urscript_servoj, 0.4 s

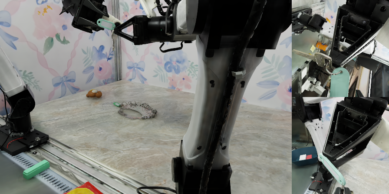R joints 37 72 52 13 -68 -5, 166 14 332, -26 97 -5, 97 26 -2, 2. L joints -28 69 77 -60 70 -59, 144 58 357, -24 -93 -27, 26 -33 91, 28. Camera -304 -423 361, 76 57 -31, 60 -80 -1
servoj([0.6541, 1.2509, 0.9146, 0.2270, -1.1827, -0.0842]) # right
rq_move(248) # right
servoj([-0.4929, 1.2066, 1.3485, -1.0553, 1.2176, -1.0211]) # left
rq_move(176) # left

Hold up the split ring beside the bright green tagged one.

servoj([0.6540, 1.2495, 0.9287, 0.2003, -1.1880, -0.1048]) # right
rq_move(255) # right
servoj([-0.3800, 1.1253, 1.3034, -1.0564, 1.2073, -1.0599]) # left
rq_move(182) # left
